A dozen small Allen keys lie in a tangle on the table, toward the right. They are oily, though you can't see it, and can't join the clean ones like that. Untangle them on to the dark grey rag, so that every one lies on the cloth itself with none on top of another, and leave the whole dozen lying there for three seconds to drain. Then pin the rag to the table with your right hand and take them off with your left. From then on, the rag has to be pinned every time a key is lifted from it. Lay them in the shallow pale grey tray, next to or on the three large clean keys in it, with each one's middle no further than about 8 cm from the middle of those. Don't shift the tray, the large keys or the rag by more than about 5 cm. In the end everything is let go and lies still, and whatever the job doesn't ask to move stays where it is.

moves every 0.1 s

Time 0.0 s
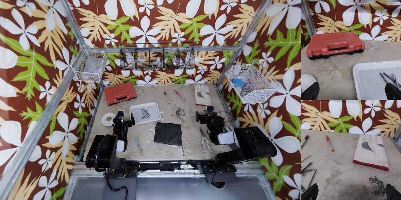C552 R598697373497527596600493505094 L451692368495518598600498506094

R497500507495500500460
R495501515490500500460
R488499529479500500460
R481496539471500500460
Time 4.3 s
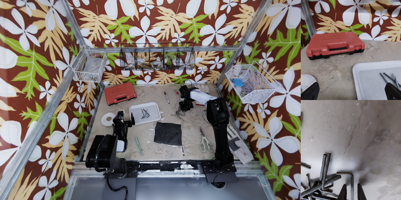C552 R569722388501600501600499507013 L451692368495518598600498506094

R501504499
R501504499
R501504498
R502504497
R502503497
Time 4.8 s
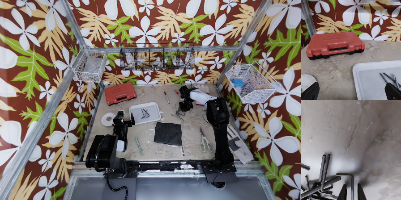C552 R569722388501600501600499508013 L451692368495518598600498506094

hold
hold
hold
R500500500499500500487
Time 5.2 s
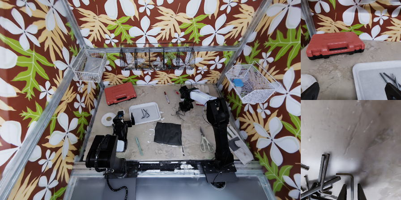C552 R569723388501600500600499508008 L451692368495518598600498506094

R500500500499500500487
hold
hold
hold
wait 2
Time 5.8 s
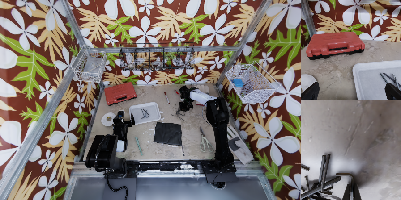C552 R569723388501600500600499508003 L451692368495518598600498506094

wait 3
R501494501501500500498
R500489501502500501498
R500477501504500502498
R500466502506500502498
R496458499508500503498
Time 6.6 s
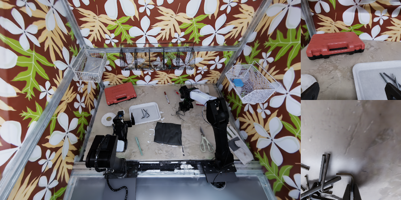C552 R569722388501600500600499508003 L451692368495518598600498506094

R491451498509501504498
R478456488508502504498
R467468477505503503498
R456480463502504503498
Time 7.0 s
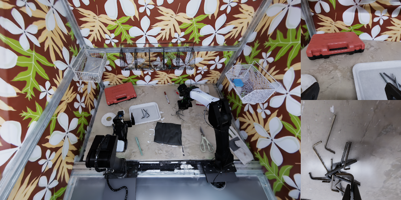C552 R561713385498600506600501507003 L451692368495518598600498506094

R450486456501506503498
R446485451501509504498
R442482450502511505498
R440480448503513505498
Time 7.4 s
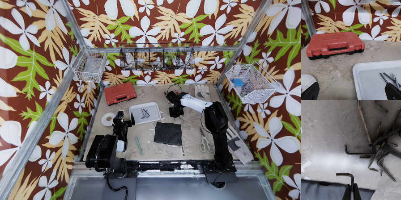C552 R543714368499600502600501505003 L451692368495518598600498506094

R441481445503513505498
R446482445502514505498
R451483445502514505498
R459484451501514504498
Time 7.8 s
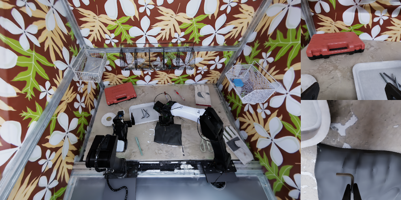C552 R523714349499600501600501498003 L451692368495518598600498506094

R464484456501513504498
R473488467501512503498
R479492476501510502498
R488497488501508501498
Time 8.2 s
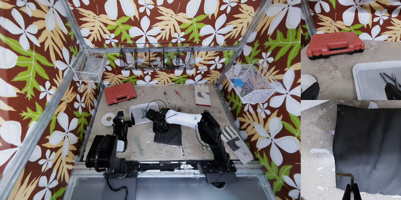C552 R514713339497600501600503491003 L451692368495518598600498506094

R495502495500506500498
R500502499500504499498
hold
R499495501
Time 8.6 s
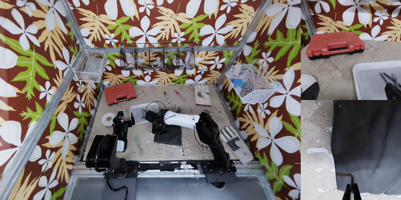C552 R513715337499600501599501487003 L451692368495518598600498506094

R499494502
R499494502
R500495501
R501496501
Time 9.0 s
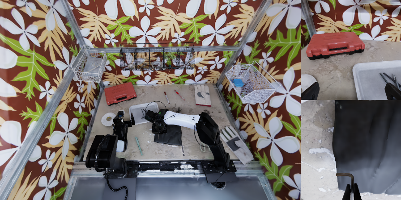C552 R513714337498600501599502486003 L451692368495518598600498506094

R501496501
R501496501
R501496501
R500496501
R500496501
R499496501
R499496501
R499496500
R499496500
R499496501
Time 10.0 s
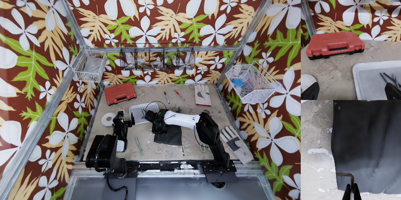C552 R513714337499600501599501486003 L451692368495518598600498506094

R499497500
hold
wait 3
R499506497500500499498
R498512494499500498498
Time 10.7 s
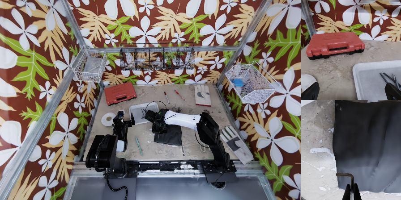C552 R513713337498600502599502486003 L451692368495518598600498506094

R499517495498500497498
R500523496498500496498
R501525498498500496498
R501527498497500495498
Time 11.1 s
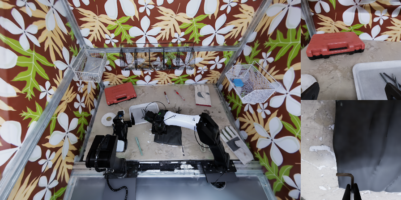C552 R513714336499600501599501486003 L451692368495518598600498506094

R502526498497500495514
R502523498498500496511
R501519499498500497508
R501517499498500497500
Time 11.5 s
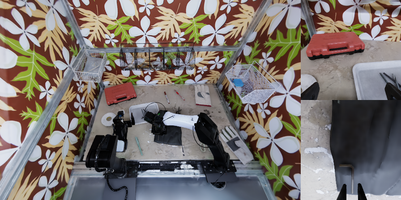C552 R513716336500600501599500486013 L451692368495518598600498506094

R501517498498500497500
R501517499498500497500
R501510499499500499500
R500499499
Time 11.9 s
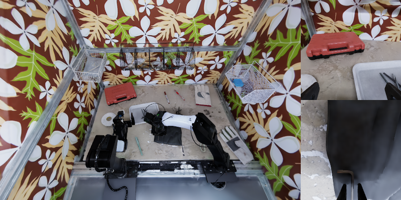C552 R513719336502600500599498486013 L451692368495518598600498506094

R499482500502500504500
R499471500503500506500
R504463505504497507500
R510458510505494507500
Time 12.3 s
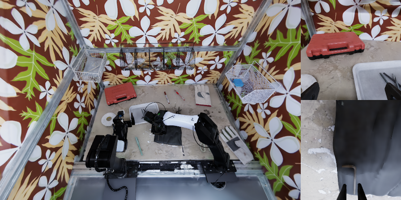C552 R512714337497600502599503487013 L451692368495518598600498506094

R526467521506487504500
R541480530506481500500
R556491541506473496500
R561494546507467496500
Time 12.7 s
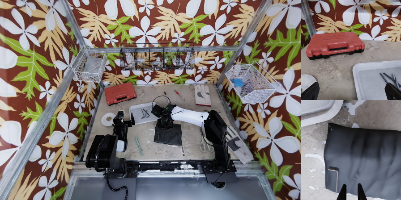C552 R524709346497600505600503502013 L451692368495518598600498506094

R563492547507460496500
R564490547508456497500
R561489544507455498500
R559490539506454498500
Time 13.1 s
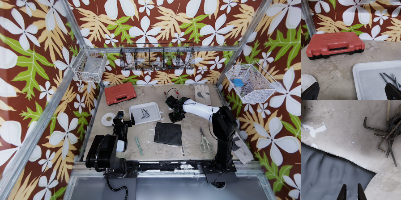C552 R546709361499600508594498535013 L451692368495518598600498506094

R552491532505457499500
R546492525504459499500
R532492516503467501500
R522492510503473502500
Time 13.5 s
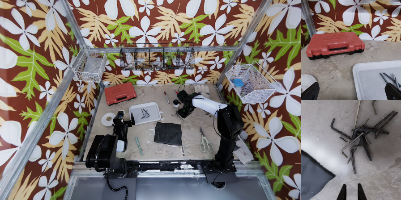C552 R562709369500600509578494562013 L451692368495518598600498506094

R509492503502481503500
R501492499502487503500
R497492497502492504500
R497492497501495504500
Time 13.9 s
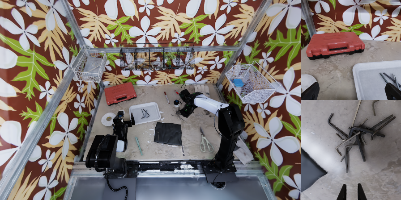C552 R564709371500600510571493570013 L451692368495518598600498506094

R497491497501497504500
R497491497501498504500
R498492497501498504500
R499496497
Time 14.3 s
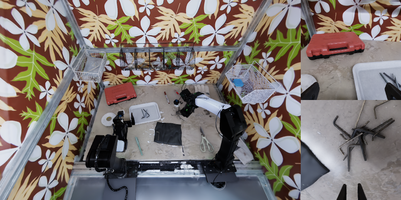C552 R564707370497599511569494572013 L451692368495518598600498506094

hold
R499502500
hold
hold
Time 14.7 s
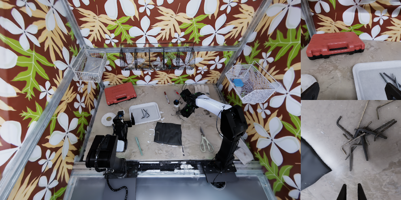C552 R563706369495599511569495572013 L451692368495518598600498506094

hold
R501514500497501498500
R501525499495501497500
R501532498493501496500
R502533497492501495500
R502530497493501496500
